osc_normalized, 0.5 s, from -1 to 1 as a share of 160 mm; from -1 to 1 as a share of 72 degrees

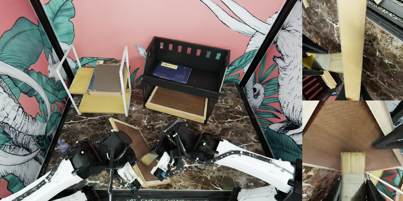R 162 35 188, 13 65 -75, 38 66 65, 37. L 128 117 193, 25 -48 -84, -43 73 -54, 14. Camera -120 52 880, 63 0 -77, 1 -100 0

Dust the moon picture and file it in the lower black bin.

[-0.112, -0.174, 0.062, 0.000, -0.005, 0.005, 1.00, -0.002, -0.001, -0.001, 0.000, 0.000, 0.000, 1.00]
